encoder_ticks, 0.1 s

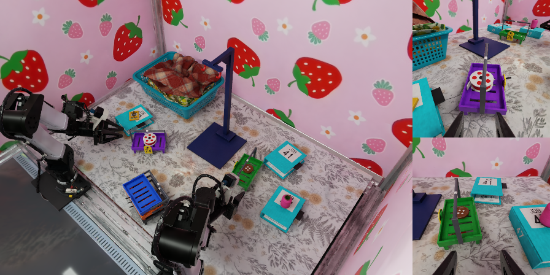R joints 26 82 6 59 26 8, 316 -230 95, 96 -1 -26, -2 -100 -1, 48. L joints 34 73 10 7 74 54, 236 273 87, 68 -70 -21, -71 -70 1, 35. Camera -173 -534 1025, 49 43 -76, 65 -76 -1
2349,2983,2120,2721,2343,2135,48,2440,2881,2164,2130,2893,2664,35

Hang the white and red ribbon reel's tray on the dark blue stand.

2393,3010,2112,2786,2351,2122,49,2440,2881,2164,2130,2893,2664,35
